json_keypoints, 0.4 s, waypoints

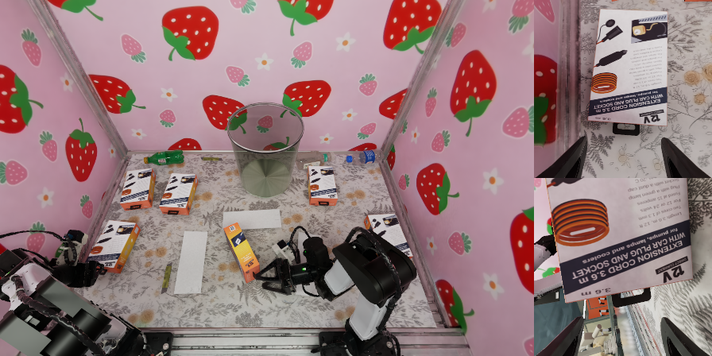R 159 -49 66, -10 97 -23, -3 -24 -97, 74. L 196 475 92, 55 -3 -83, -8 -100 -1, 72. Camera -116 -57 885, 63 0 -77, -1 -100 0
{"right": {"points": [171.4, -165.1, 94.2, 160.8, -37.9, 112.1, 157.6, -60.2, 20.5]}, "left": {"points": [129.2, 478.7, 191.5, 192.0, 429.2, 90.9, 199.0, 520.8, 92.2]}}

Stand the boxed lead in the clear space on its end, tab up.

{"right": {"points": [152.0, -169.9, 131.8, 165.3, -37.5, 129.9, 185.9, -90.9, 30.1]}, "left": {"points": [245.7, 457.0, 202.7, 318.6, 420.1, 103.5, 307.9, 511.7, 104.4]}}
